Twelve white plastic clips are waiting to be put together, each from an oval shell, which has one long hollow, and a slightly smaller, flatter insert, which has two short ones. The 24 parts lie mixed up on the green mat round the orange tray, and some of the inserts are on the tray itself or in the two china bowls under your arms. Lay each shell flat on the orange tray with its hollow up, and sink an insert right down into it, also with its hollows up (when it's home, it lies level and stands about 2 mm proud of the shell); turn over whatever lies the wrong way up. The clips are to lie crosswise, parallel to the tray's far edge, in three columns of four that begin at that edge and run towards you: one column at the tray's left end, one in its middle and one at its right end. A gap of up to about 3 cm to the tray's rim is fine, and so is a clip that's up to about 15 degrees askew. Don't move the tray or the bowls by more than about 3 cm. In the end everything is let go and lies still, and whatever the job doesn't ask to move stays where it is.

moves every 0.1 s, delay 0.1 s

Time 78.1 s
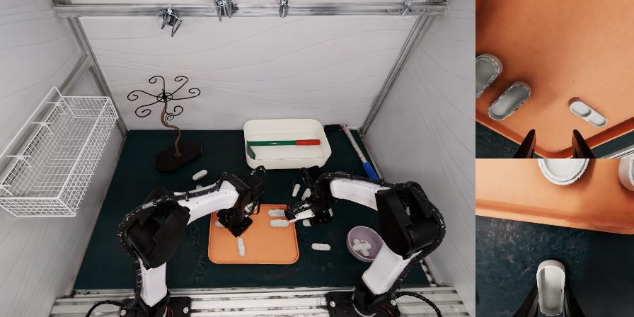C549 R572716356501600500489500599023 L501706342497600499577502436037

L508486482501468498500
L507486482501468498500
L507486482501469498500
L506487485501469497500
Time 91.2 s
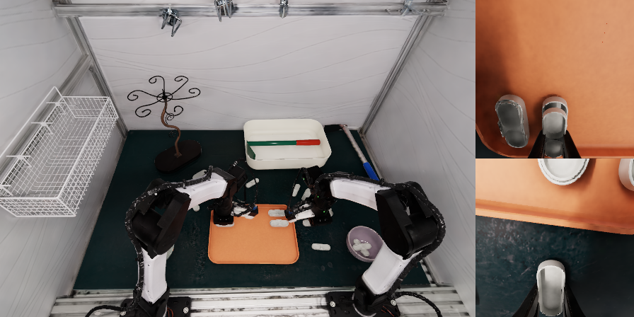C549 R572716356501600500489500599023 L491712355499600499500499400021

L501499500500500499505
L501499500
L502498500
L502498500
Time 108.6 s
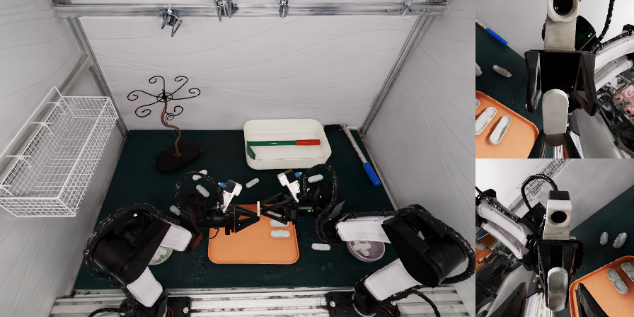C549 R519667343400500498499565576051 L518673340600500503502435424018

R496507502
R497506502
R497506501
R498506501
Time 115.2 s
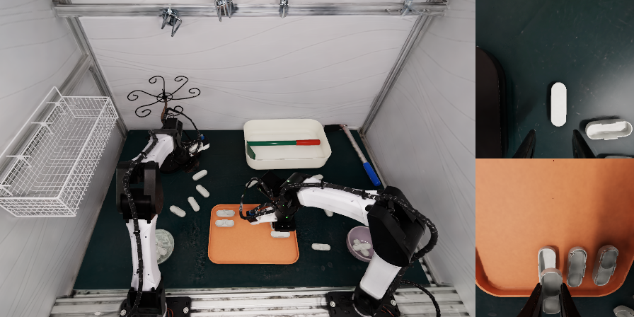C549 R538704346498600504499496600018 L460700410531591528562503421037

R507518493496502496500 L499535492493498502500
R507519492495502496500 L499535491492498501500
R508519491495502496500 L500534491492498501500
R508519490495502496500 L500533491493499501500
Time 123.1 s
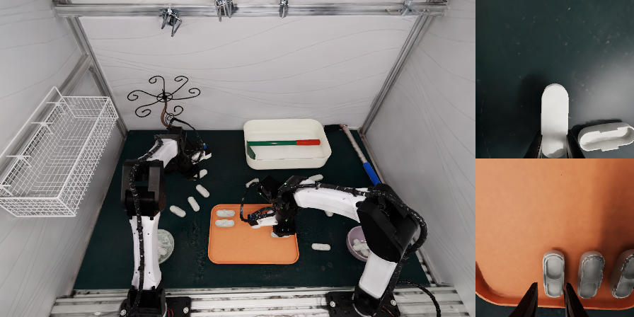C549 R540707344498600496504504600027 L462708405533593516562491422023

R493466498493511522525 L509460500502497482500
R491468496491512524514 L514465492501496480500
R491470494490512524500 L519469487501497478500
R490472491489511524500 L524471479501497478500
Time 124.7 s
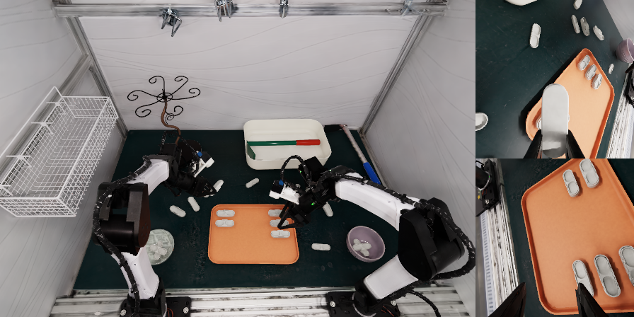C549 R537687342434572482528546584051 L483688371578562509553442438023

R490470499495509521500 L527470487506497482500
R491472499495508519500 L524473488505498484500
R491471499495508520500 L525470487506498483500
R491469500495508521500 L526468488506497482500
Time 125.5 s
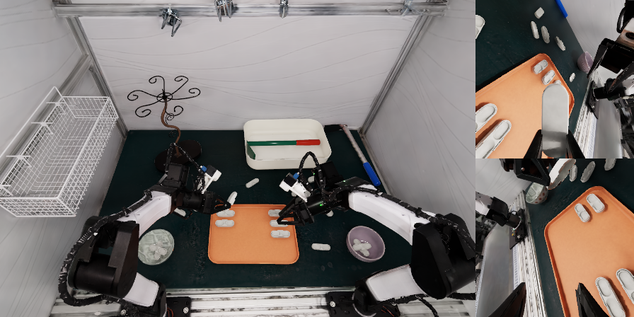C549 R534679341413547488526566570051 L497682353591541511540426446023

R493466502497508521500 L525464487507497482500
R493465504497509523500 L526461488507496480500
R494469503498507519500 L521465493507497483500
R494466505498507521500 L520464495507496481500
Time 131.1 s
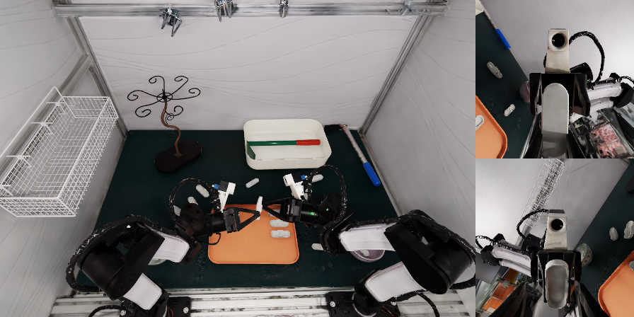C549 R520663343401491513498588548051 L517667340598492519502413451023

R493502505
R494502505
R495503504
R496502504
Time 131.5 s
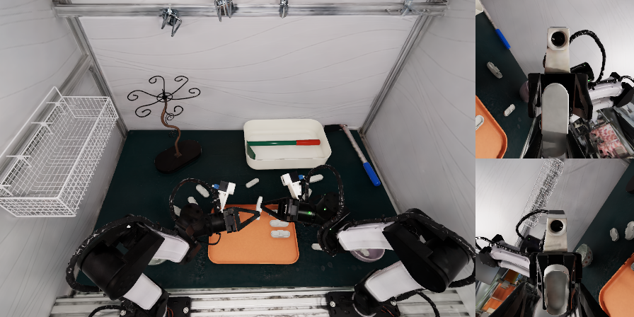C549 R518663343401491513499588548051 L517667340598492519502413451023

R497502504
R498502504
R498502503
R498502503
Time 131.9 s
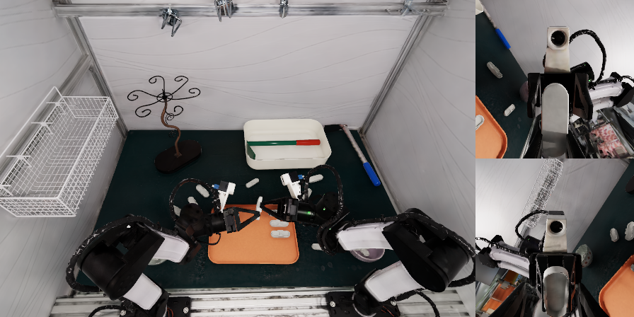C549 R518663343401492513499588548051 L517667340598492519502413451023

R498502503
R499501502
hold
hold
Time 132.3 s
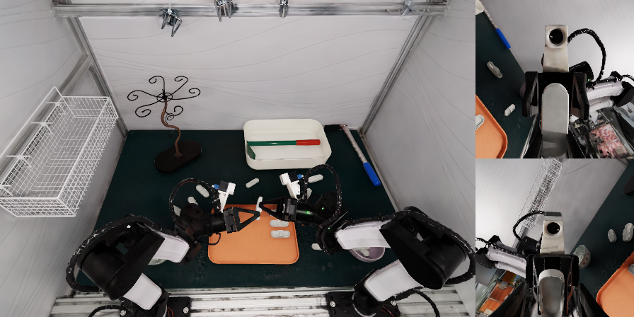C549 R518664344401492514500587549051 L517667340598492519502413451023

hold
R500499499500500500466
R500499499500500500466
R500499499500500500481
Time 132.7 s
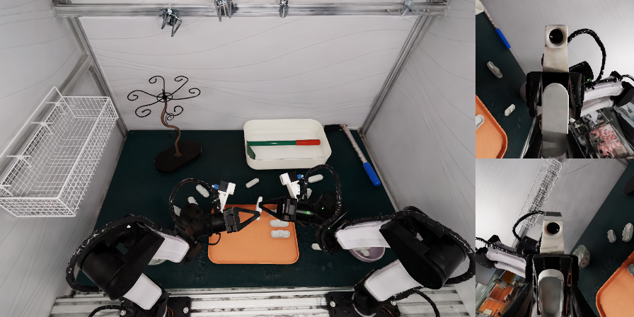C549 R518664344401492514500587549023 L517667340598492519502413451023

R500499499500500500495
R500499500500500500495
R500499500500500500495
R500499499500500500505
hold
L500500500500500500516
L500500500500500500516
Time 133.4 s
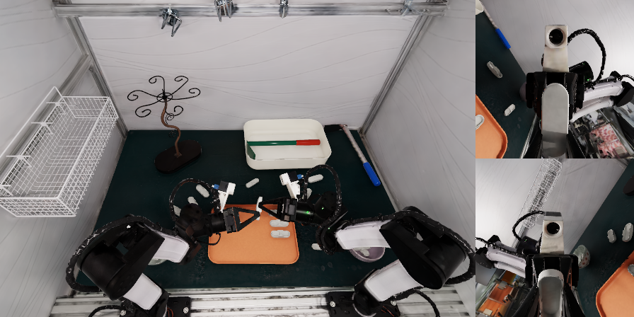C549 R518664344401492514500587549023 L517667339598492519502413451027

L500500500500500500511
hold
R501498500
hold
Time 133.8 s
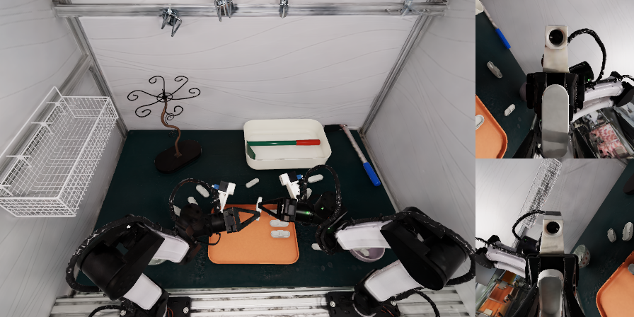C549 R518664344401492514500587549023 L517667339598492519502413451038

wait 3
R503500500 L498500499
R504500500 L496501499
R510501499 L491501498
R514502497 L487501497
R520504496 L481500497
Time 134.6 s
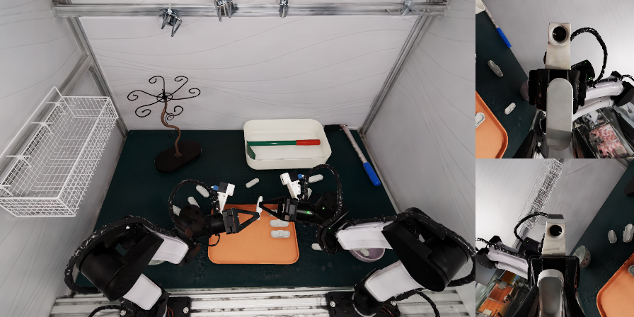C549 R519663345402492515500587549023 L516668339598493520503412452038

R522506492 L478499497
R522506491500496498500 L479499496500501501500
R520505490501494496500 L481499495498500503500
R515505490503491492500 L486500496495499506500
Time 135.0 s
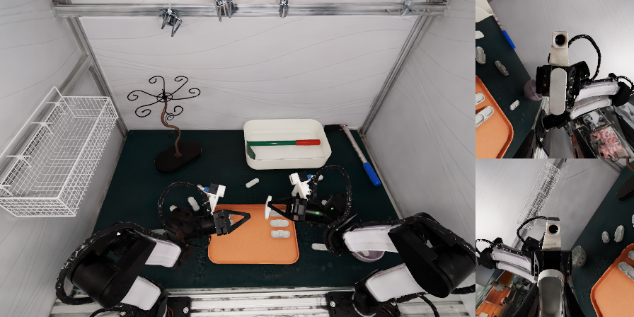C549 R526663345402492516501586551023 L509667338597492522504413451038

R510510489503490488500 L489506498492497510500
R505516490504488482500 L490516504487495515500
R502518492505486479500 L490522510483493520500
R502524492504486477500 L487525517481491522500
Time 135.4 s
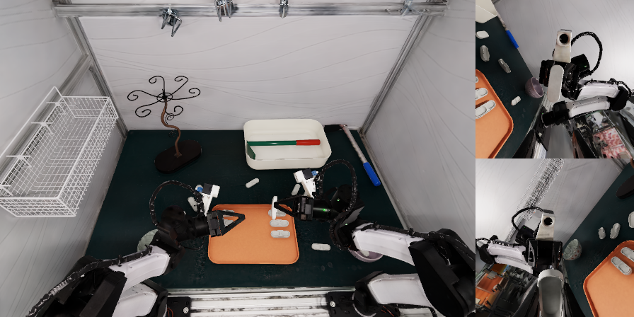C549 R529661344400503508507579561023 L505665336597501525513411456038

R504532489503485475500 L484527520480490523500
R506540485501485474500 L479534522479489524500
R508542483501485474500 L475537522479489524500
R510544481501485474500 L472535522480490523500
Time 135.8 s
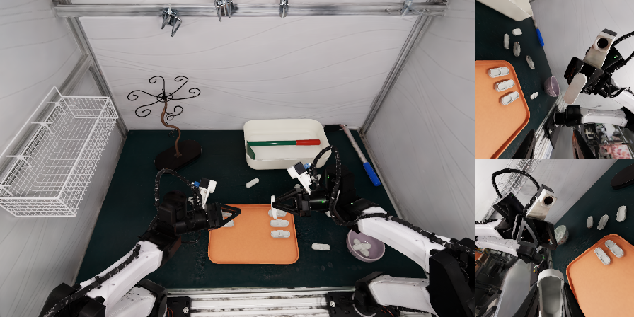C549 R528664344403525499516569571023 L500669343591524533534410473038

R511545480501486474500 L470534523481490523500
R512543480503486474500 L469533523481491522500
R511539480504486474500 L469532521482491522500
R510536482505486475500 L468530521483492521500
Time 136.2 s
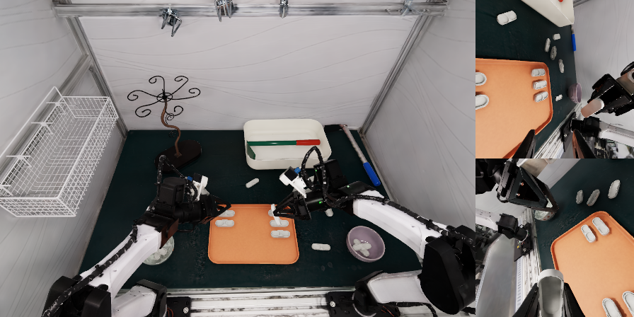C549 R531674342413548491523558578023 L492677352580548537554416493038

R511535483505486475500 L468528520483492521500
R511534485505487475500 L467527521483492521500
R511533486504487475500 L467527520483491522500
R512532487505488475500 L466527519483491522500
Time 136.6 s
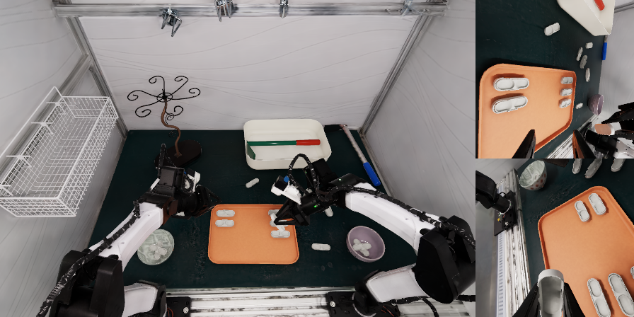C549 R532681339427568487524543587023 L483684360565567535569428510038

R512531488505488475500 L465527519483491522500
R513531488505488475500 L464526519483491521500
R513531489505489474500 L464526519483491521500
R513530490505489474500 L464525518482490521500
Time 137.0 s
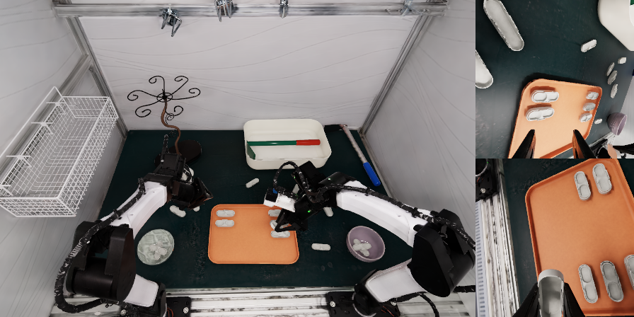C549 R534689337446583487520528594023 L474690368548583530579445526038

R514528490505490474500 L465524516482490521500
R514525492506490474500 L468522512481490522500
R514523493506490474500 L469520509481489522500
R513522494506490474500 L473520504480488522500
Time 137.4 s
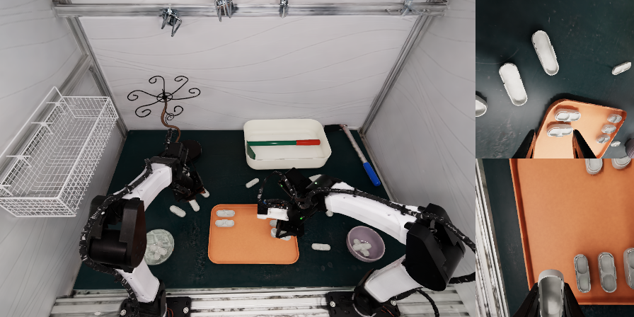C549 R535694335467594491513513598023 L467695375529593521585465539038

R513522494506490474500 L476520500480488522500
R514524495505492476500 L480523495481489520500
R514525495504493477500 L484525492482490518500
R514526496503495481500 L487525489485491515500
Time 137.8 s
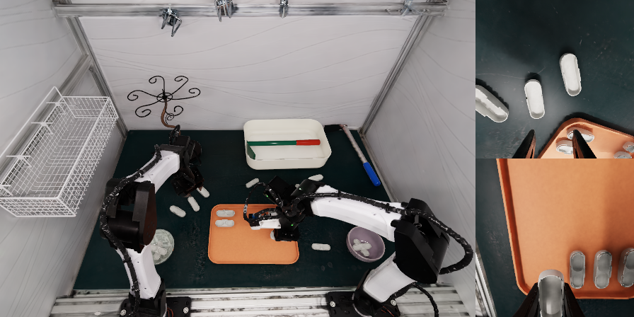C549 R536700335487599499504501600023 L463700379511599511585485550038

R512524496501497485500 L489523489487492512500
R510522497500498489500 L491520490490494509500
R510518495498499491500 L492514493492495507500
R509519493497500493500 L493513494493497505500
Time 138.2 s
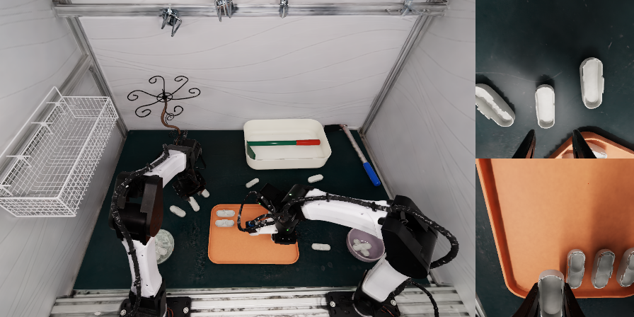C549 R536703336496600504501496600023 L461705377503600504583495555038

R510520491496500494500 L494513495494497504500
R510522490495500494500 L495514495495498504500
R509522490494501494500 L495515495495498503500
R509521490494500495500 L496516494495498503500
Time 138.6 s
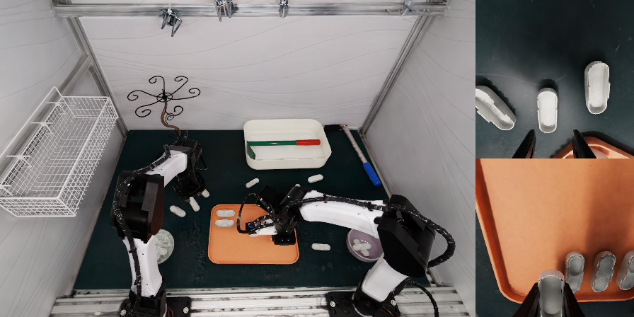C549 R537706336497600505500495600023 L461706378503600505583495556038

R509519489495501495500 L495518492494498503500
R509516489495501495500 L495518490493499503500
R509514490495501495500 L495516490493499503500
R509513490494501495500 L495513490493499503500
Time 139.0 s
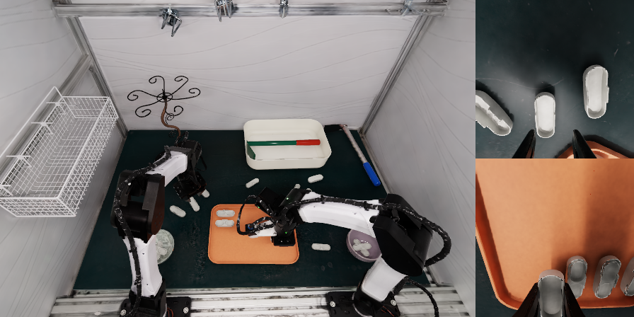C549 R537708336497600505500495600023 L461708378503600505583495556038

R509513489494501495500 L495512490493499503500
R510513488494501494500 L495513490493499503500
R510512489494501494500 L495512490493499503500
R509511489494501495500 L495510491494499503500
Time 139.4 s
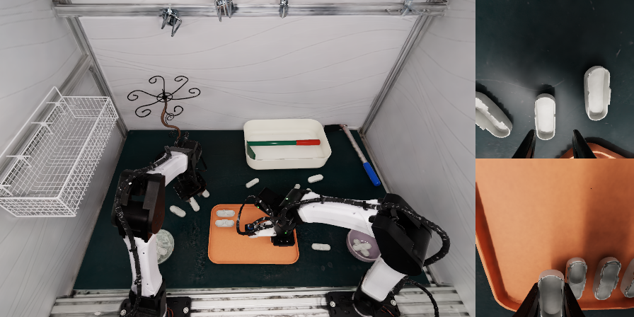C549 R537709336498600504500496600023 L461709378502600504583496556038

R507506492496501497500 L496506492495499502500
R504502494497501498500 L497501495497499502500
R502500495 L498500497
R500500497
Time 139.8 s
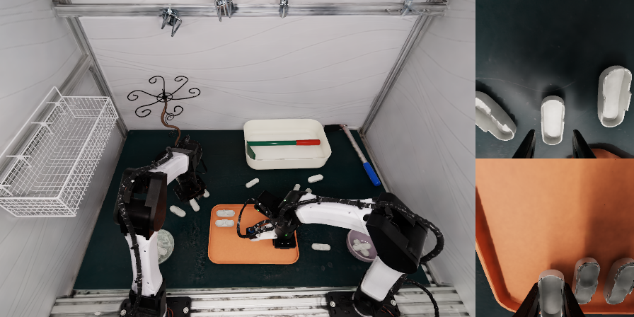C549 R539711334502600501500499600023 L460711376500600499582501557038

hold
hold
L501499502
L501499502
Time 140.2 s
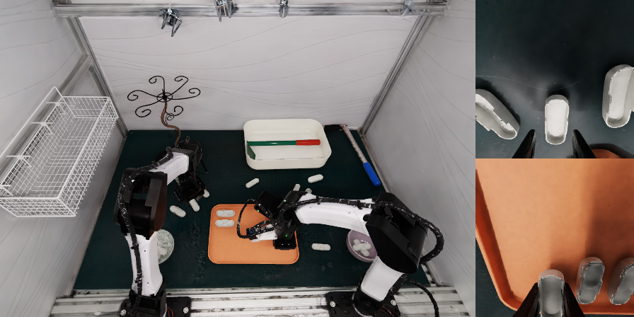C549 R539711334502600500501500600023 L460711375499600499582501557038

L501499502
L501499502
L501499502
L501499502
L501499502
L501499502
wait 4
R499501501 L501502500
R499503501 L501505500
R499505501 L501507500
R499507501 L500510499
R499508501 L500511498
R500508500 L500513496
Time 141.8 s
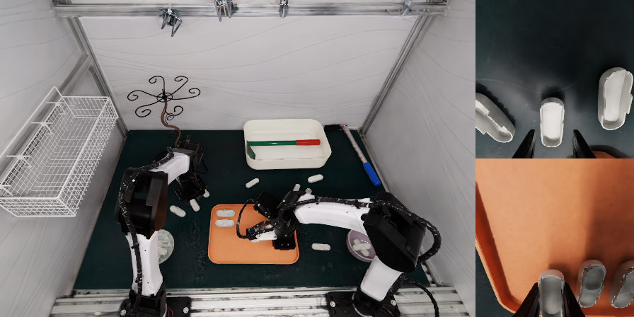C549 R538712334502600500501500600023 L460712377500600500582500557038

R501509499 L500514495
R502511498 L499514494
R503510498 L499511495
R503508498 L499508495
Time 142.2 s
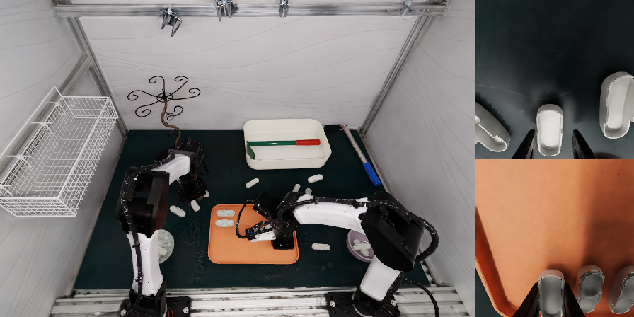C549 R538714334501600500501499600023 L460714377500600500582500557038

R503505498 L499507495
R503505498 L498506494
R503505497 L498506494
R503504498 L499505495
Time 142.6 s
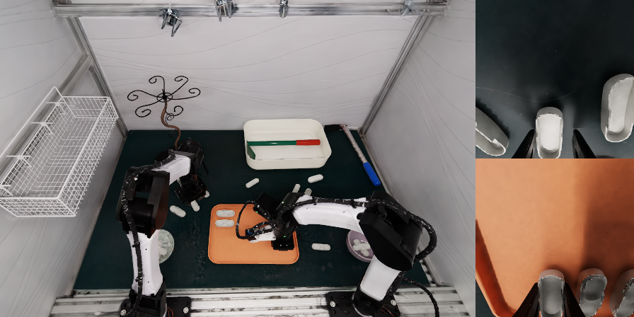C549 R538714334501600500501500600023 L460715376500600500582500557038

R501502499 L499502498
hold
hold
hold
